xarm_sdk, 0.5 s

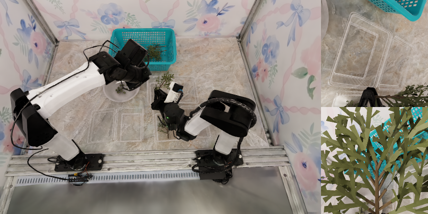R 279 -44 136, 94 33 -8, 21 -75 -63, 7. L 293 4 218, 45 -37 -81, 30 -80 52, 13. Camera -169 -39 838, 46 -2 -89, -4 -100 0
right.set_servo_cartesian([278.7, -43.7, 136.0, -97.6, -50.4, -64.7])
right.set_gripper_position(61)
left.set_servo_cartesian([293.1, 4.5, 217.6, 147.2, -14.5, 29.7])
left.set_gripper_position(121)

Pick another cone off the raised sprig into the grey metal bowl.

right.set_gripper_position(0)
left.set_servo_cartesian([325.9, 59.2, 205.8, 152.1, -19.0, 19.3])
left.set_gripper_position(0)
